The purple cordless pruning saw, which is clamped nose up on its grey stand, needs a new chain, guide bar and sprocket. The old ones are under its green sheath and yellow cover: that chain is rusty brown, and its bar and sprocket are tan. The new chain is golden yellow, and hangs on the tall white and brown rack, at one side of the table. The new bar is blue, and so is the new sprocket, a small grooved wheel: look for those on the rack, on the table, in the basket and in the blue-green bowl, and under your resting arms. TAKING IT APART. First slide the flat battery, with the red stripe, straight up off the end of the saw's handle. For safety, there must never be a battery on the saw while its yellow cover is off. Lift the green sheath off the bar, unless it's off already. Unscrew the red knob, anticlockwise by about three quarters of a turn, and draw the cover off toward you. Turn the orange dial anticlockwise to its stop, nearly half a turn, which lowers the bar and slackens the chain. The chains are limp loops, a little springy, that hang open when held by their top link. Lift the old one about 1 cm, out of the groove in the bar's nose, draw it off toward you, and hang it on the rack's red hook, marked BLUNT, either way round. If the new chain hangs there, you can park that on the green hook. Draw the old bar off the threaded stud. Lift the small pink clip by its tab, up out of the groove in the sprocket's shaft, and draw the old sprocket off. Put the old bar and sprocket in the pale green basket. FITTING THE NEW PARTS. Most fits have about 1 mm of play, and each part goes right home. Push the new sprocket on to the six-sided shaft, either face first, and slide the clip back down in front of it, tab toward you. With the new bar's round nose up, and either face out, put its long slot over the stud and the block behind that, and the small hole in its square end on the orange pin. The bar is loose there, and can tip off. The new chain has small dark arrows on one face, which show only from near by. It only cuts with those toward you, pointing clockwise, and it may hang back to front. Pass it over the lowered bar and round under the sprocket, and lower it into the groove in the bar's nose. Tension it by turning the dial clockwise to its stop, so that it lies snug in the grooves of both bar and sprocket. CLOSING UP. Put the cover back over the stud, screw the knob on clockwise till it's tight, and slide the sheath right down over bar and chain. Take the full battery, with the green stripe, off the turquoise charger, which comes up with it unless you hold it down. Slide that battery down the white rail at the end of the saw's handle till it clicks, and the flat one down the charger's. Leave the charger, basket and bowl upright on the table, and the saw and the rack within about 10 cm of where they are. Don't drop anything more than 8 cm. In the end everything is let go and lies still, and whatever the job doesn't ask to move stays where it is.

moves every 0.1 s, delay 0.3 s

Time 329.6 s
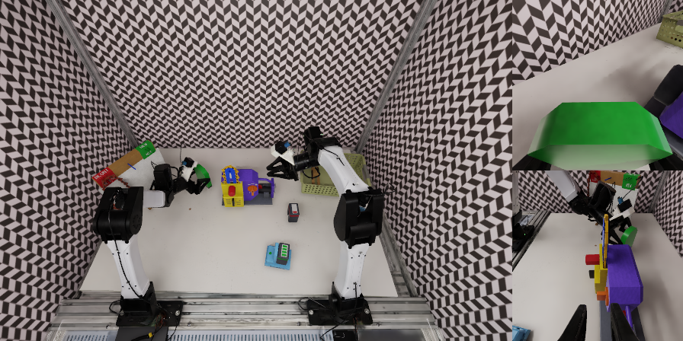C551 R512663376410543499499500600024 L442699404561532572577498436080

L511413483503475492490
L513423481497473494490
L521431478492470496490
L525435474489467498490
